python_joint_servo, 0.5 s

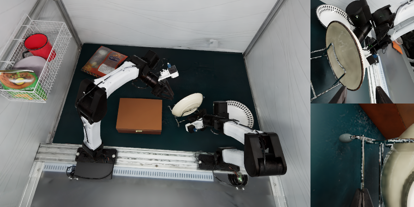R joints 7 72 16 -1 -41 -108, 225 -168 45, 34 70 -62, 65 31 70, 3. L joints -34 111 95 -58 63 32, 257 -46 225, -40 -81 -43, -80 8 59, 41. Camera -158 10 927, 46 2 -89, 6 -100 1
right.servo_j([0.127, 1.256, 0.284, -0.012, -0.709, -1.883])
right.gripper.move(0.003)
left.servo_j([-0.600, 1.937, 1.652, -1.017, 1.104, 0.564])
left.gripper.move(0.041)

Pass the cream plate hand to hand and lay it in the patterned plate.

right.gripper.move(0.000)
left.servo_j([-0.716, 1.927, 1.555, -0.713, 1.017, 0.322])
left.gripper.move(0.040)
